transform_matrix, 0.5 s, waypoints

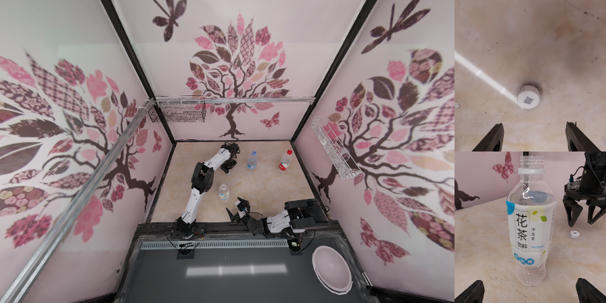R 117 29 112, 77 62 -15, 63 -78 2, 91. L 389 50 60, 3 -2 -100, 75 -67 4, 59. Camera -126 63 894, 64 0 -77, -1 -100 -1
right matrix: 0.107 0.631 0.768 0.117 0.109 -0.775 0.622 0.029 0.988 0.017 -0.151 0.112; gripper: 0.091
left matrix: 0.666 0.746 0.028 0.389 0.746 -0.665 -0.025 0.050 0.000 0.037 -0.999 0.060; gripper: 0.059

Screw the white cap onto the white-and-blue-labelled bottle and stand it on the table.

right gripper: 0.092
left matrix: 0.543 0.839 -0.010 0.387 0.840 -0.543 0.005 0.056 -0.001 -0.011 -1.000 0.066; gripper: 0.054
